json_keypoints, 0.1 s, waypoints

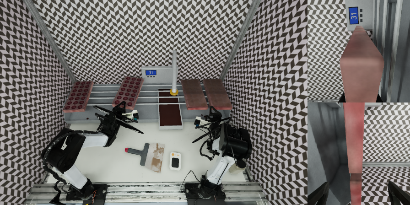R 406 -400 144, 100 2 -1, 1 0 100, 86. L 438 139 198, 98 -18 -3, -2 4 -100, 24. Camera -112 -53 879, 64 1 -77, -1 -100 -1
{"right": {"points": [286.1, -401.6, 144.4, 405.7, -399.6, 90.3, 406.5, -399.8, 196.7]}, "left": {"points": [320.3, 160.7, 201.8, 437.9, 140.2, 176.4, 438.9, 138.5, 220.1]}}

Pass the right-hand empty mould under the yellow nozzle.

{"right": {"points": [287.7, -380.1, 144.4, 407.4, -379.2, 90.5, 408.0, -378.6, 196.8]}, "left": {"points": [318.5, 206.0, 206.9, 438.1, 195.8, 196.9, 438.1, 195.6, 216.9]}}
